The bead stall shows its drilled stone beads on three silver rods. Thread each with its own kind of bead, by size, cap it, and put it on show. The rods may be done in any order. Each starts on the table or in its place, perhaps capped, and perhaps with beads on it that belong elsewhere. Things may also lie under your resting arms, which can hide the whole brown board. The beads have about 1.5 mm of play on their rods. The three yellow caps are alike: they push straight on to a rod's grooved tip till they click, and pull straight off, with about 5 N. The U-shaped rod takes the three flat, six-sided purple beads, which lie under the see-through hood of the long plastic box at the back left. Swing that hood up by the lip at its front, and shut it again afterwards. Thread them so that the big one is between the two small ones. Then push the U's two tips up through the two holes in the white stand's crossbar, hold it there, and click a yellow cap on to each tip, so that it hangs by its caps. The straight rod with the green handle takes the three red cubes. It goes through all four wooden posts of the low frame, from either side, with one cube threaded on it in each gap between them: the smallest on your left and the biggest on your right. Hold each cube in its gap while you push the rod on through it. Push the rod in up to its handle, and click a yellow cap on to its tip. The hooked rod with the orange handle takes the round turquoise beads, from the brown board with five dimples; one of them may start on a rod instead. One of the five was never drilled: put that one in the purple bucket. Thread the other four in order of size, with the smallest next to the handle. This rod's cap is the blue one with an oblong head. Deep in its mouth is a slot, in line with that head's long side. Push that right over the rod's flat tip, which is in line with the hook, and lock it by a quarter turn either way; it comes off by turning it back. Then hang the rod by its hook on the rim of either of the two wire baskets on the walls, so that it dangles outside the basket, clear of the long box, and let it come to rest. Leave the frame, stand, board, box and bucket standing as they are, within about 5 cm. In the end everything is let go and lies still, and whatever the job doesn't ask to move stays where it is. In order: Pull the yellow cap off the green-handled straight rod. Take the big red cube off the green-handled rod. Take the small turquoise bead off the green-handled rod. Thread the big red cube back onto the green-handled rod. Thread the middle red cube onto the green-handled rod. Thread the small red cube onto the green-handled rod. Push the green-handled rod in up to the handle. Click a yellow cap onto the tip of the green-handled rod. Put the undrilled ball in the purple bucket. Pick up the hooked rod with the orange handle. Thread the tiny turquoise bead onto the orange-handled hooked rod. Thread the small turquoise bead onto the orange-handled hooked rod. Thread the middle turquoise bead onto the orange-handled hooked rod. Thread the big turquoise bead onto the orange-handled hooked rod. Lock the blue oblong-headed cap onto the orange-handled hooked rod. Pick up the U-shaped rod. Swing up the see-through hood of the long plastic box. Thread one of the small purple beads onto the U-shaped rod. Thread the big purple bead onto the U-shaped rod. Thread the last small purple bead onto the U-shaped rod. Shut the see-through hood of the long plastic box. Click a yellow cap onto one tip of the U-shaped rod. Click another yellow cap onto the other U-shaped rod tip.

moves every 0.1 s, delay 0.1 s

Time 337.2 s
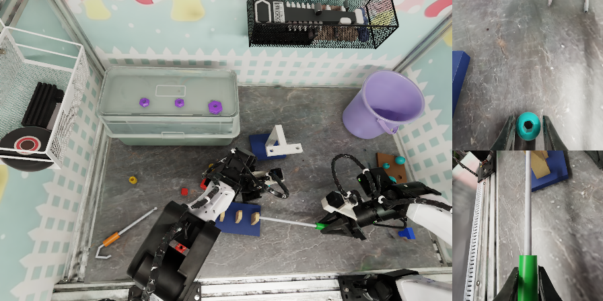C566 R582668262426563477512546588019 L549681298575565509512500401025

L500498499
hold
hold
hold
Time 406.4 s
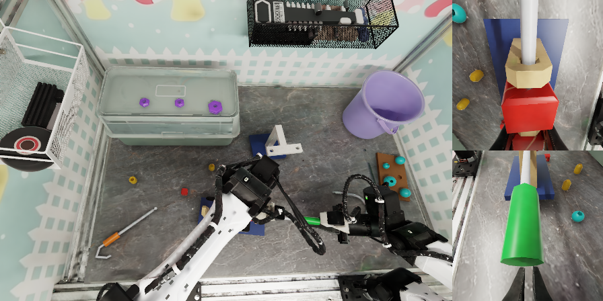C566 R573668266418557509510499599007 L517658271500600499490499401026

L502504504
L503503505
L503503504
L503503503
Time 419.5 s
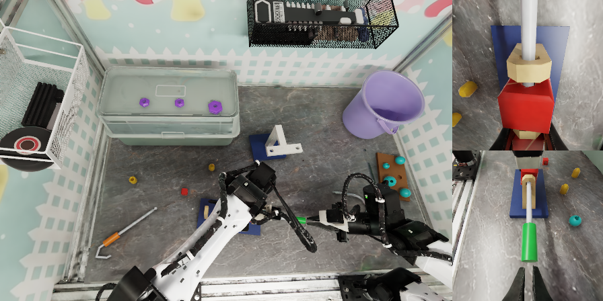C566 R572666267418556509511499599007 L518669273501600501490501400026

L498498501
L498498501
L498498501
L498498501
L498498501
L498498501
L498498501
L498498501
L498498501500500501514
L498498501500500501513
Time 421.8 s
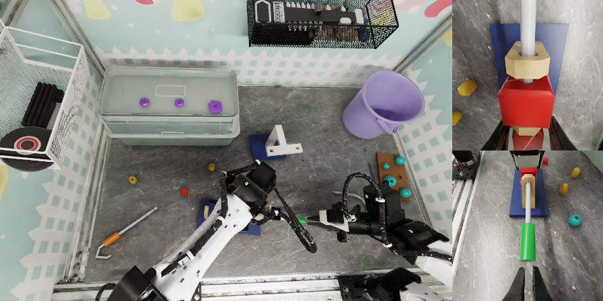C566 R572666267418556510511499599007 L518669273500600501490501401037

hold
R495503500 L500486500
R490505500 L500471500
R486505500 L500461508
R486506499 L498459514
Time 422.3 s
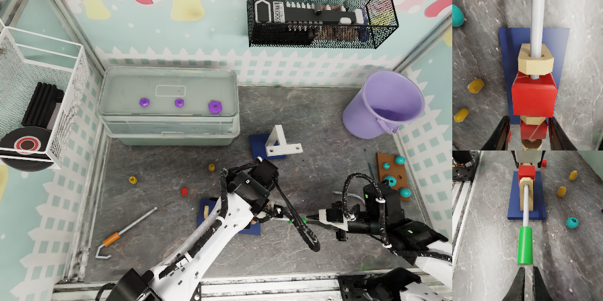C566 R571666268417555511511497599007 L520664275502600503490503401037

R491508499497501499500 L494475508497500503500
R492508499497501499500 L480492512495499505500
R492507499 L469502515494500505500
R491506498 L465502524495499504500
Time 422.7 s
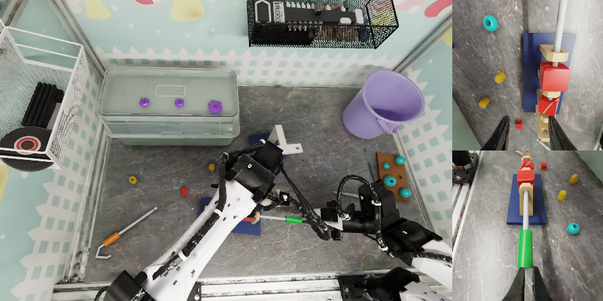C566 R567666269417555511511497599007 L519655281503600505491505401038

R493506498 L464504526497500503500
R496506499 L464507522498502502500
R497506498 L462510519498503502500
R498506498 L474509512498503501500
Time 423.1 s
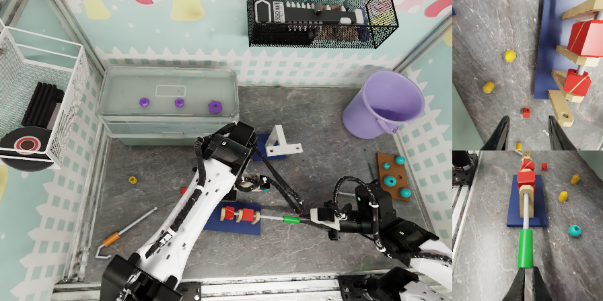C566 R566666269418556511511497599007 L508656290500600503495503400038

R498505498 L473513510498503501500
R498505498 L471518510498503501500
R499505498 L463522511498503501500
R500504498 L472518508498502501500
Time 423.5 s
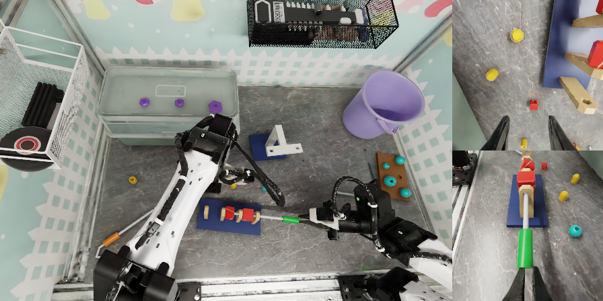C566 R566666269418556511511498599007 L498659295500600503495503400038

R500503497 L473520504498503501500
R500503497 L473521501498503500500
R500503497 L469524499
R501503498 L472520500
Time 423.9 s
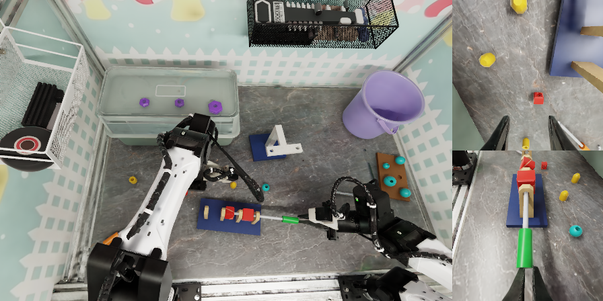C566 R565666269418556511511498599007 L490663297499600502494502400038

R501502498 L482518497
R501502498 L490518493500502499500
R501502498 L492518490
R501502498 L493513491
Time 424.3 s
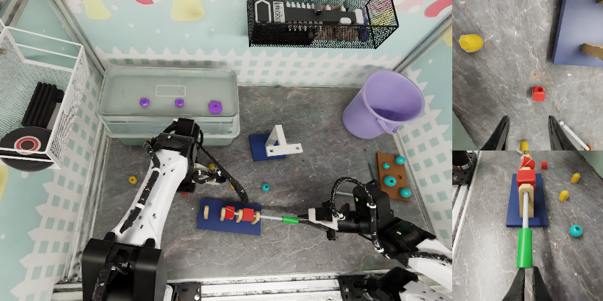C566 R565667269418556511511497599007 L482670297498600500494500400038

R501502498 L494508494
R501502498 L495505495
R501501498 L495503494
R501501498 L495503494
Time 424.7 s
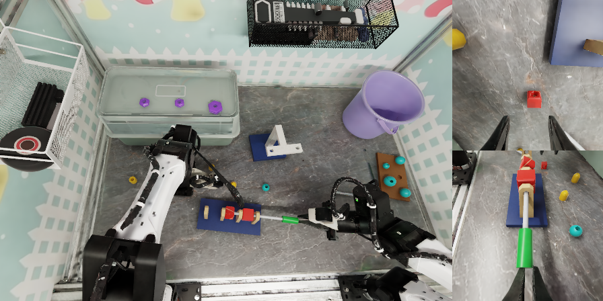C566 R565667269418556511511497599007 L481675295498600500494500400038

R501501498 L495503493
R501501498 L496501494
R501501498 L498499495
L499497496
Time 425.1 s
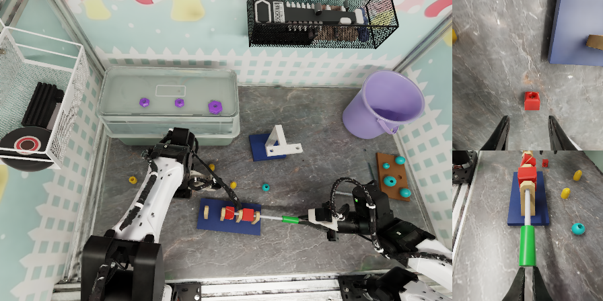C566 R566668268418557510511499599007 L480677294498600500494500400038

R498496503 L499496495
R498496503 L499496494
R498496503 L499496494
R498496503 L499497495
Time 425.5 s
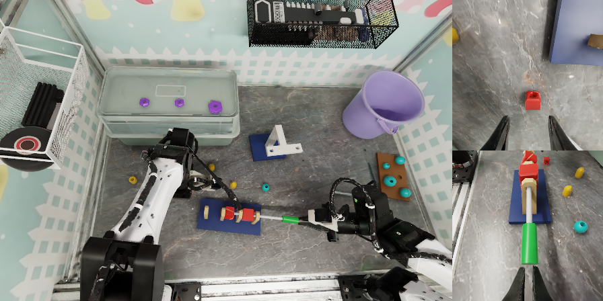C566 R566668267419557509511500599007 L479676294498600501494501400038

R498496503 L500499497
R498496503 L500501497
R499497503 L501501497
R499497502 L501501498
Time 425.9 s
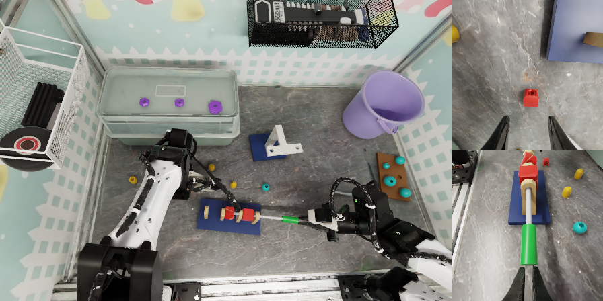C566 R566668268418557510511499599007 L479675294499600502494502400038

R499498502
R499498501
R499498501
R500499501
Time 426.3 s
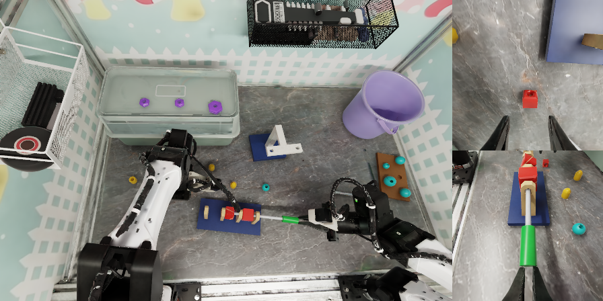C566 R566667268418556510511499599007 L479676294500600501494501400038

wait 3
L500508499
L499515499
L499519500
L500519503
L500515507
L500515507
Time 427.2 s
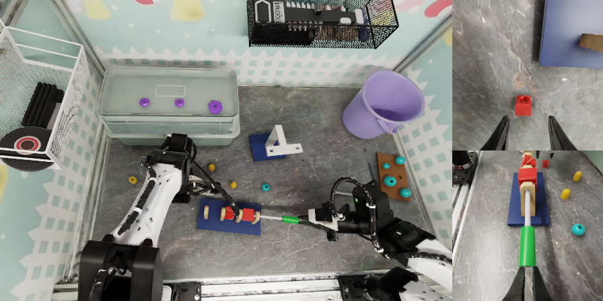C566 R565667268418556510511499599007 L479679292499600500494500400038

L500515506
L500517504
L499517504
L499517504
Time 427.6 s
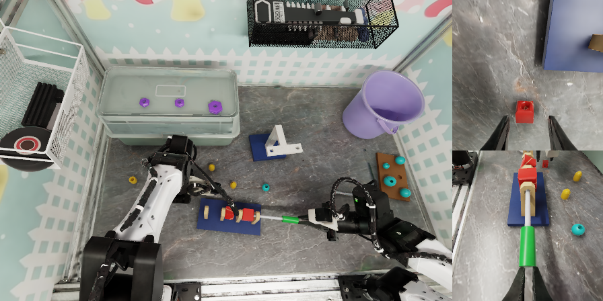C566 R565667268418556510511499599007 L479682292499600501494501400038

L500516505
L500513504
L500510505
L500508504
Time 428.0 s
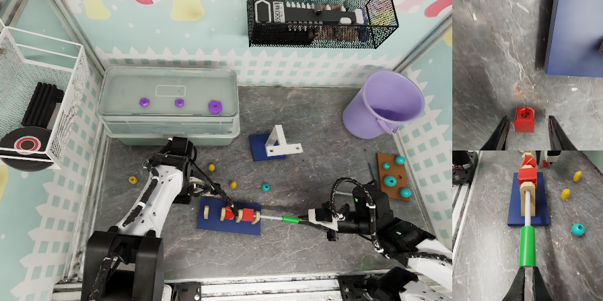C566 R565667268418556510511499599007 L479684292499600501494501400038

L500508503
L500508503
L500508503
L500506502
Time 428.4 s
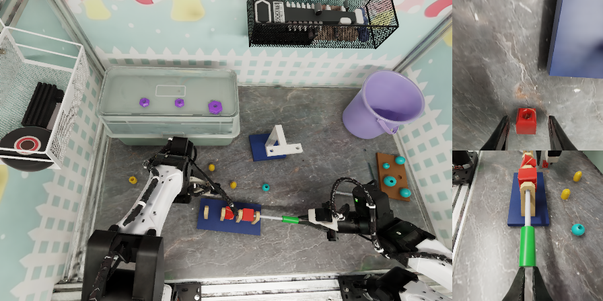C566 R565667268418556510511499599007 L479685293499600501494501400038

L500504502
L499501501
hold
hold
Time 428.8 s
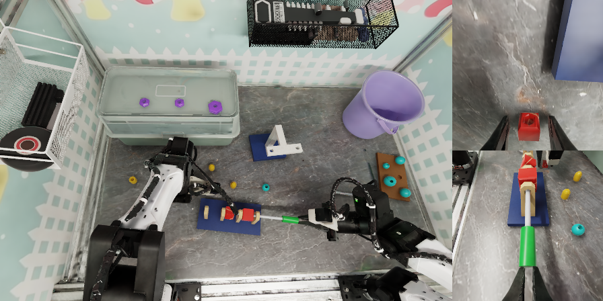C566 R565667268418556510511499599007 L479686293499600502494502400038

hold
hold
L500500499499500501463
L500500499499500501463
L500500499499500501482
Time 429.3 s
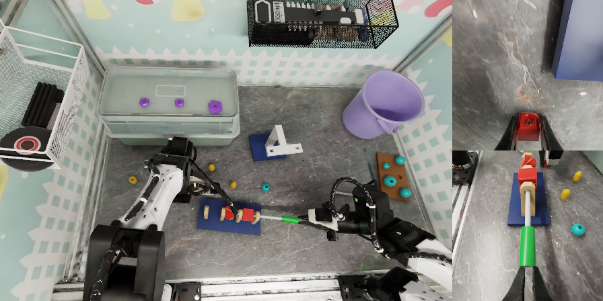C566 R565667268418556510511499599007 L479686293499600502494501400019

L500500499499500501482
L500500499499500501482
L500486499
L500472498
L505456495
L511444492501501500490
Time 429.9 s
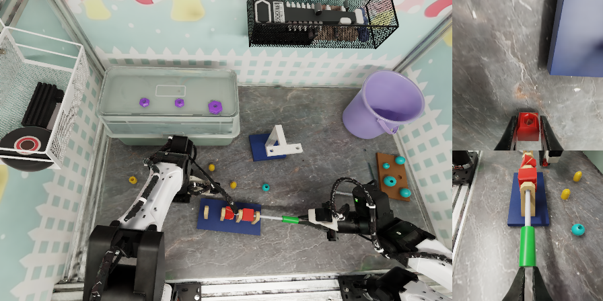C566 R565667268418556510511499599007 L479684293499600499494499400020

L521437482
L529437474502501500490
L534442466
L535447463499499501490
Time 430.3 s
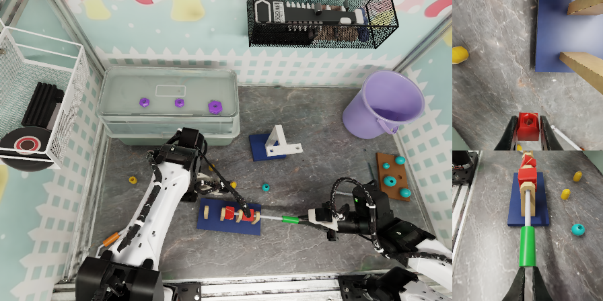C566 R565667268418556510511499599007 L487668290500600501490501401020

L530456466
L523465471500496501490
L516473475500496501490
L512476481501496500490
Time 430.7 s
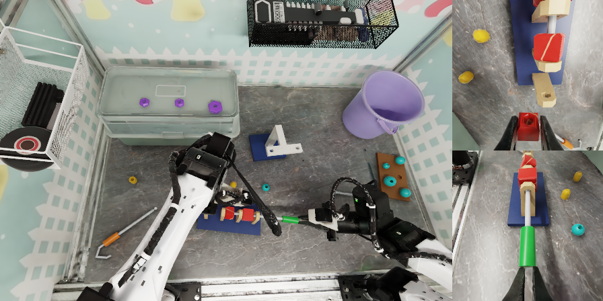C566 R565667268418556510511499599007 L499657280499600499486499401020

L509478487503496500490
L507485492504497499490
L506491494504498499490
L504495496504498499490
